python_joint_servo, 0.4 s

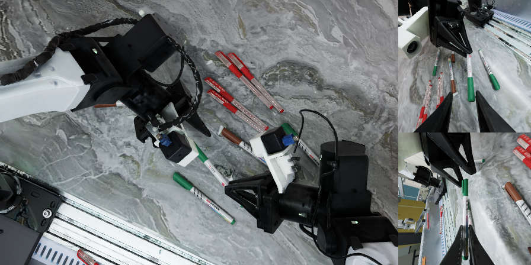R joints 27 86 31 -10 -55 -5, 171 -62 74, -16 85 -51, 62 -31 -72, 9. L joints -29 96 49 -20 50 84, 219 31 82, -18 -78 -60, -86 42 -29, 39. Camera 145 -10 746, 13 6 -99, 41 -91 0
right.servo_j([0.476, 1.503, 0.544, -0.176, -0.967, -0.079])
right.gripper.move(0.009)
left.servo_j([-0.515, 1.684, 0.848, -0.351, 0.877, 1.467])
left.gripper.move(0.039)

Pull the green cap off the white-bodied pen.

right.servo_j([0.476, 1.503, 0.551, -0.174, -0.967, -0.078])
right.gripper.move(0.000)
left.servo_j([-0.537, 1.705, 0.834, -0.326, 0.877, 1.416])
left.gripper.move(0.038)
